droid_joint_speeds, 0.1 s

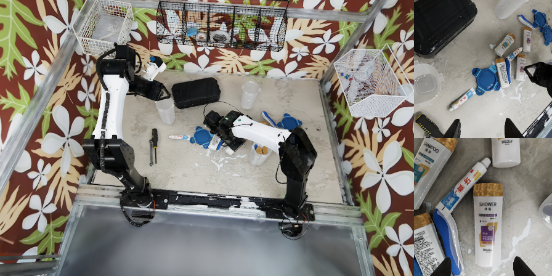R joints 52 110 86 -65 23 95, 271 -56 86, 31 -23 -92, -66 -75 -3, 58. L joints 5 93 104 -81 37 22, 341 234 291, 32 -57 -76, -48 -79 38, 40. Camera -178 43 944, 47 2 -88, 7 -100 2

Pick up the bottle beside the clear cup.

[0.01, 0.01, 0.01, -0.01, 0.00, -0.02, 0.37, 0.00, 0.00, 0.00, 0.00, 0.00, 0.00, 0.57]
